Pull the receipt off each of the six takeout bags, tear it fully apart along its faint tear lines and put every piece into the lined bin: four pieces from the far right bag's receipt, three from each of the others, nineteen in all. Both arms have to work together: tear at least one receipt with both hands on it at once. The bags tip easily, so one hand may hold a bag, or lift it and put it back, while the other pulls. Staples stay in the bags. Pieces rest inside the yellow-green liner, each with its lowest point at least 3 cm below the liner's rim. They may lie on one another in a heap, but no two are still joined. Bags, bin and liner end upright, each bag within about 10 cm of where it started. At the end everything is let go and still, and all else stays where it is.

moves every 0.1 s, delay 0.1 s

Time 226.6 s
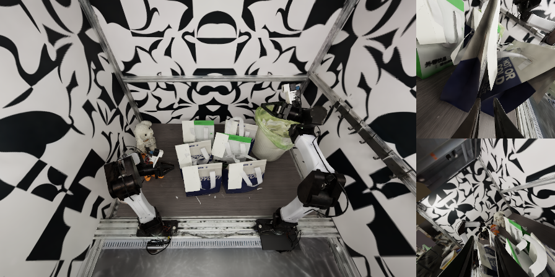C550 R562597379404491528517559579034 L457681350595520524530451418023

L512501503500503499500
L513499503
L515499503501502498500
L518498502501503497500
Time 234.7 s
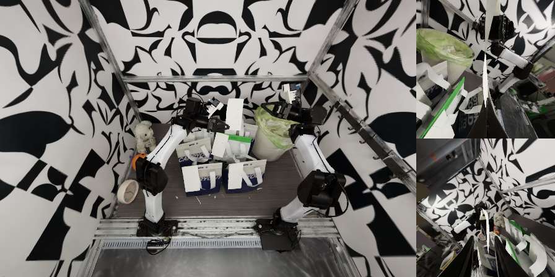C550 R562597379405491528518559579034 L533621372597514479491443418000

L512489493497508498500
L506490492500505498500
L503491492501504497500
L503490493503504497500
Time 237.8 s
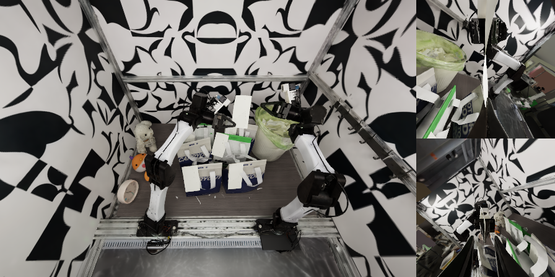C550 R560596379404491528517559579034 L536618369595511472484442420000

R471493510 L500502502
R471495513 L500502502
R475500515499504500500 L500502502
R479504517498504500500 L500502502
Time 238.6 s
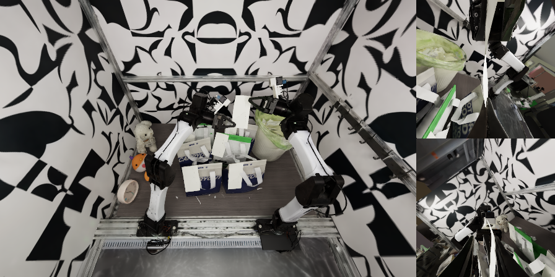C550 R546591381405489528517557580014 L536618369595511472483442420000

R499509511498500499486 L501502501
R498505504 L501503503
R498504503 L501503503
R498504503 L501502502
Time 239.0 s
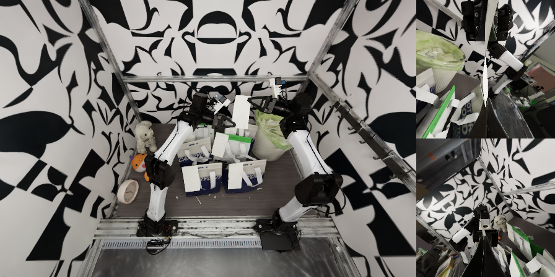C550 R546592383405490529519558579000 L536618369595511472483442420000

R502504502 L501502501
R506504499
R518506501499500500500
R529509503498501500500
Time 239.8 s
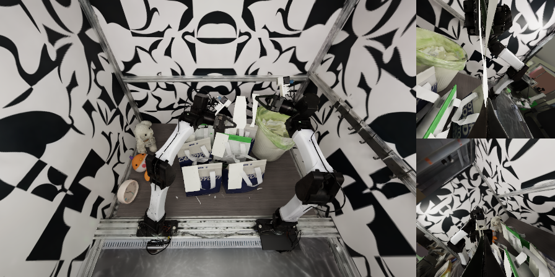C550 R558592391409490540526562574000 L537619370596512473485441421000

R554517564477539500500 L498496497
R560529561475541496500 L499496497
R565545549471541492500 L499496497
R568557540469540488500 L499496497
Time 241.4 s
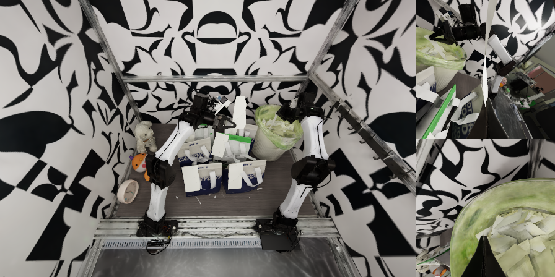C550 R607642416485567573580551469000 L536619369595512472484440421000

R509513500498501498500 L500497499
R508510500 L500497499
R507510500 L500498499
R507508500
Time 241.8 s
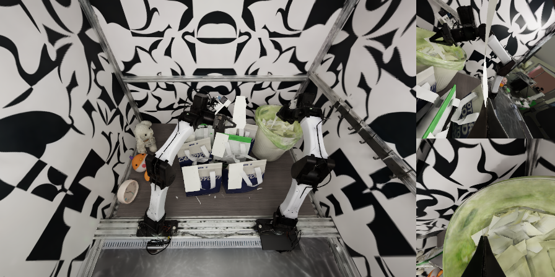C550 R607644416485569571581550468000 L536619369595512472484440421000

R506504501
R504500501
hold
hold
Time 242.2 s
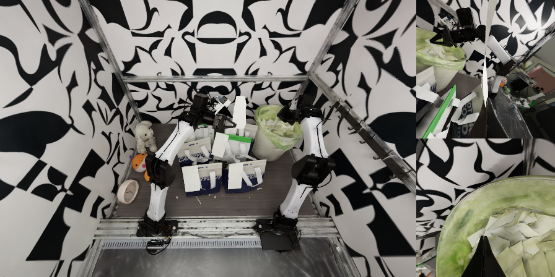C550 R609645417486569571581549468000 L536619369595512472484441421000

hold
hold
hold
R500499499500500500532
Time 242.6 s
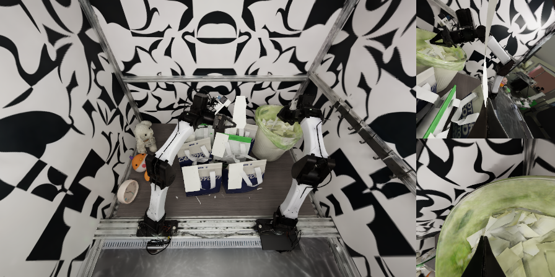C550 R609645417486569571581549468000 L537619369595512472484441421000

R500499499500500500532
R500499499500500500521
hold
L500502501
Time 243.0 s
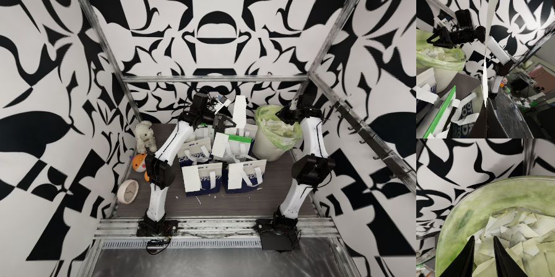C550 R609645417486569571581549468031 L536618369595511472484442420000

L500502501
R498498499 L500502501
R497496498501499501500 L500502501
R487483493508498504500 L500502501
R478469488514496507500 L500502501
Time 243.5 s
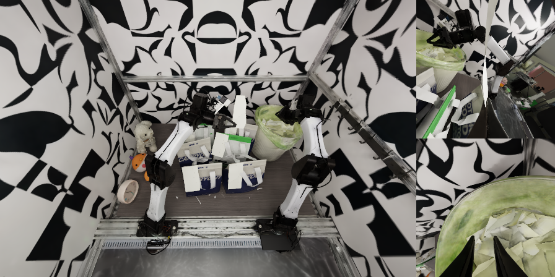C550 R609646416486569571581549468031 L536618369595511472484442420000

R462448485523491512500 L500502501
R450425489532487516500 L500502501
R440419495535481519500 L500502501
R431422501534476520500 L500502501
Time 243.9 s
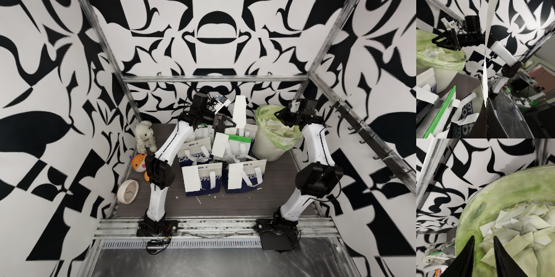C550 R599634410474551582576563485031 L536618369595511472484442420000

R428430499531471519500
R428437492528468518500
R429440478527466516500
R430436466527464515500
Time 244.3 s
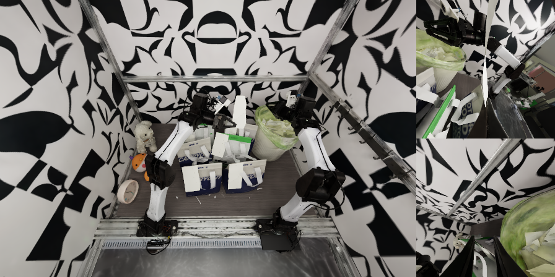C550 R582621411449525582565574518031 L536618369595512472484441421000

R431437452527461512500
R434439443527460509500
R440450435525460505500
R446460431523461502500
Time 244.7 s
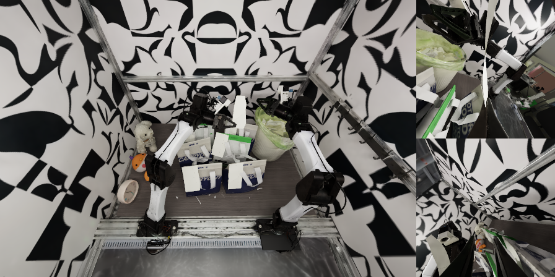C550 R561605398418498558540571558031 L536618369595512472484441421000

R459471440518468500500
R470479451514475499500
R483486468509484499500
R490492480505490499500
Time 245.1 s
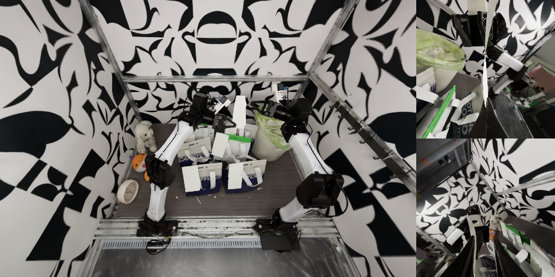C550 R552599385407491535523561576031 L536618369595512472484441421000

R494495488502494500500
R495497492500497500500
R495498494
R495499495
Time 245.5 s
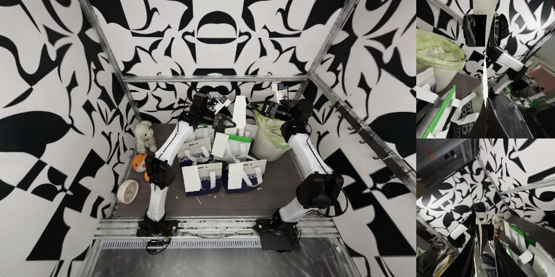C550 R551598382405490530519557580031 L536618369595512472484441421000

R496499495
R498499497
hold
hold
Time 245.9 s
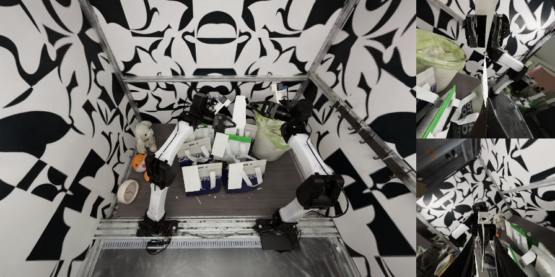C550 R550598381405490529518557580031 L536618369595512472484441421000

hold
hold
hold
hold
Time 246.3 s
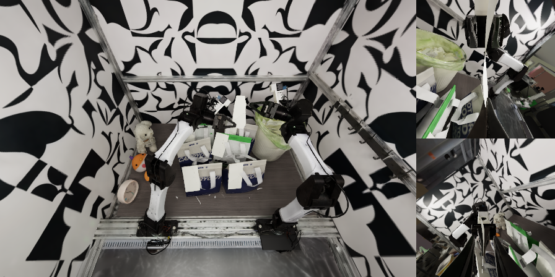C550 R550598381405491529518559579031 L536618369595512472484441421000

hold
R496498501
R491497501
R482495503
R476491507
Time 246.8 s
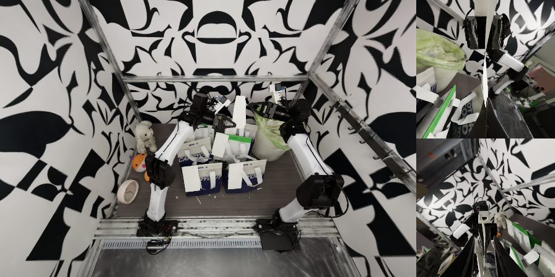C550 R547598380404492527517560578031 L536618369595512472484441421000

R475490510502502500500
R477494515502503500500
R486503520500504500500
R492507519499504500500
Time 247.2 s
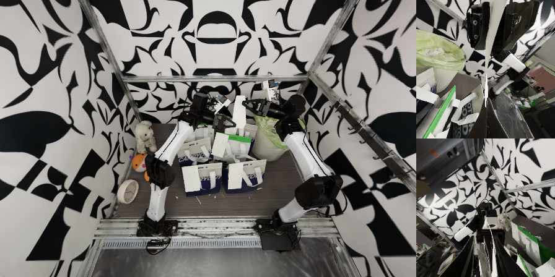C550 R538594380404491525515558580032 L536618369595511472484442420000

R498506516499504500468
R501503514500504500468
R501502512501503500487
R500499506 L501503502
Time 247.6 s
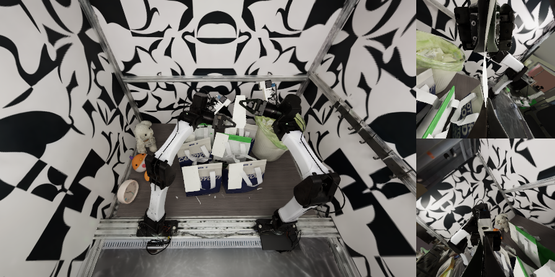C550 R538596382405491528518559578000 L536617369595511471483442420000

R500499506 L501503502
R500499505 L501503501
R502496505502503504500 L501503500
R504493505503505507500 L501502498
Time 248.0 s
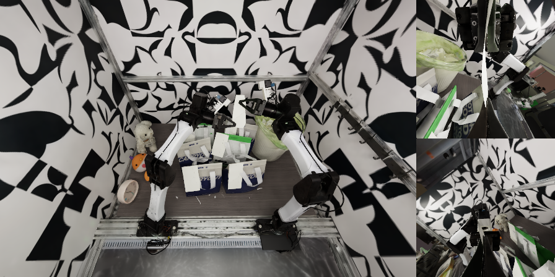C550 R538596383404491528518559578000 L536618370596512473484442420000

R510483510504509513500 L501502498
R516473516504514518500 L501502498
R520457525505514517500 L500502498
R524442533505513515500 L500503497
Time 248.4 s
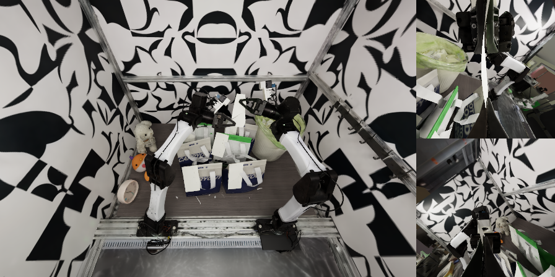C550 R538594386407483531515561578000 L536618371596512475486443419000

R530441537503514511500 L500503495498502501500
R532459537498514506500 L500498496
R540499544486520501500 L501496496502502499500
R548528554476526499500 L501494497502502498500
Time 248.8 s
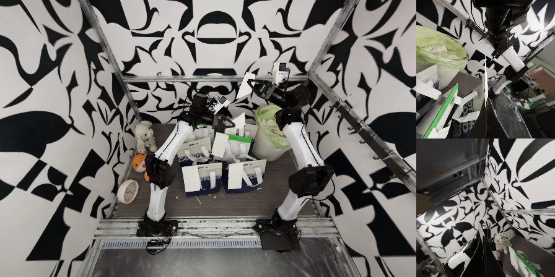C550 R545575393413472540519555581000 L536620370596513474487439422000

R559553555470532495500 L500493498503502498500
R566561550469535493500 L500493499503501498500
R569565534469535489500 L500495500
R571564518470535486500
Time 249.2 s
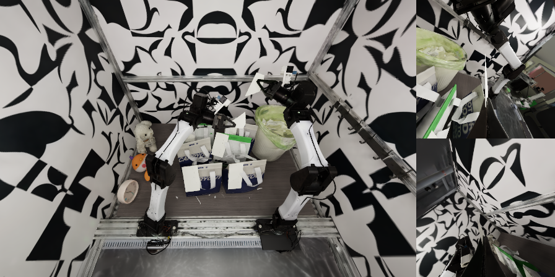C550 R564590411431493572544574550000 L536619370595512472484441421000

R572565498470533482500
R574565484469531479500
R569566474469526478500
R564569470469522478500
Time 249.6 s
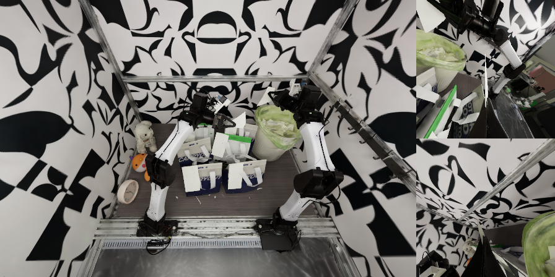C550 R586608411458527587566575509000 L536618370595512472484442420000

R552573479471516480500
R543575488474512483500
R535577498477508485500
R533585506478506487500
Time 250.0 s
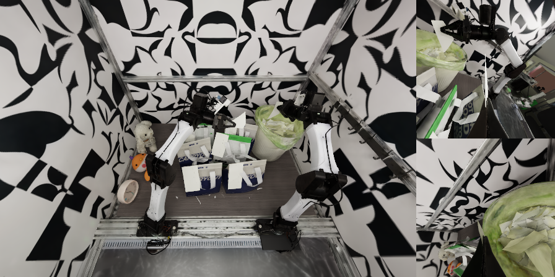C550 R599626407478552582577561482000 L536619370595512472484442420000

R528578507480504490500 L499498499
R522562504484503493500 L499498499
R514534500491502495500 L499498499
R509517498496501497500 L499498499
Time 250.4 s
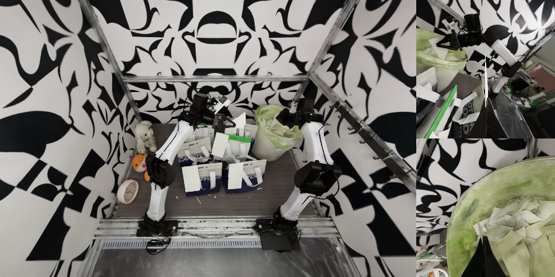C550 R604644410485567573580552469000 L536619370595512472484441421000

R506512498498500498500 L499498499
R505511497 L499498499
R505511498 L499498499
R505509498 L499498499
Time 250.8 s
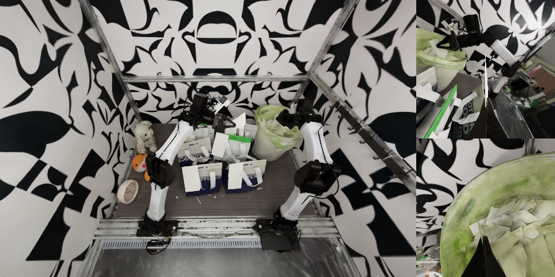C550 R605646409486568572580550468000 L536619370595512472484441421000

R504505499 L499497499
R502501499 L499497499
R501498500 L499497499
R500498500 L499497499
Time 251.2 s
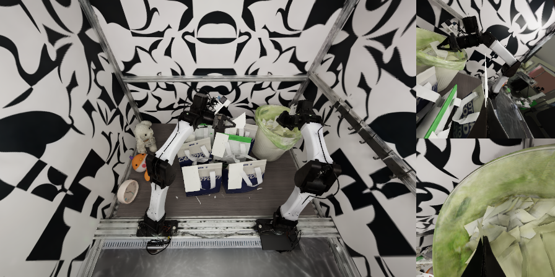C550 R606648409486569571581549468000 L536619370595512472484441421000

R500498500 L499497499
R499497499 L499497499
R499497499 L499497499
R499497499 L500498499
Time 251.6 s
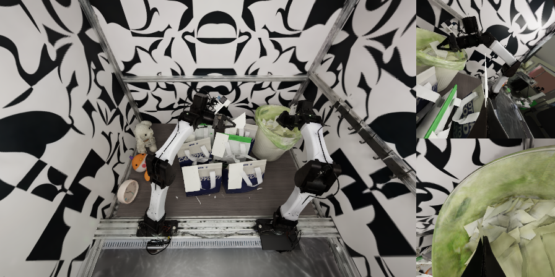C550 R606648409486569571581549468000 L536619370595512472484441421000

R499498499
R499498499
R499498499
R499498499
R499498499
R500498499
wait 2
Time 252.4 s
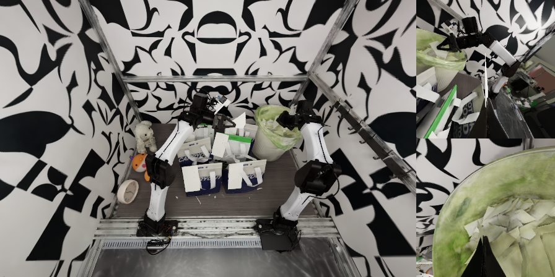C550 R606648409486569571581549468000 L536619370595512472484441421000

hold
hold
R500500500499500500532
R500500500499500500532
R500500500499500500521
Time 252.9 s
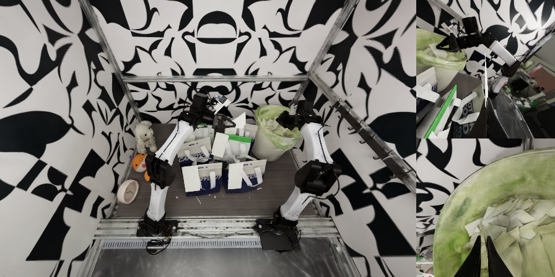C550 R606648409486569571581549468031 L536619370595512472484441421000

hold
hold
hold
R499498501501500500500
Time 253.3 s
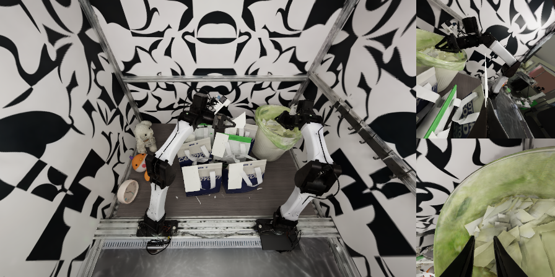C550 R606647409486569571581549468031 L536619370595512472484441421000

R498498500501500501500
R488484495508498504500
R478469489514496507500
R463452485522491512500
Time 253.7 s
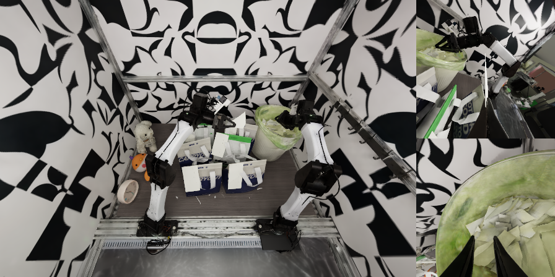C550 R605646407485567573580552469031 L536619370595512472484441421000

R452437487530487516500
R442438494532481519500
R435447499531476520500
R434456498529471519500
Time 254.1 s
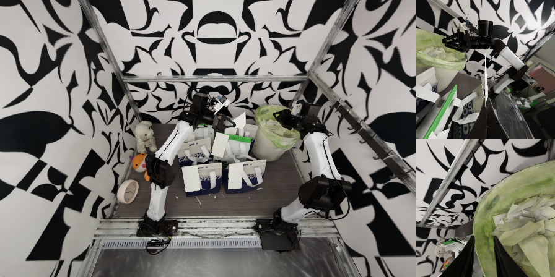C550 R591628402466541585573568496031 L536619370595512472484441421000

R434461491527469518500
R435461476527466516500
R435457463528464514500
R437459448529462511500
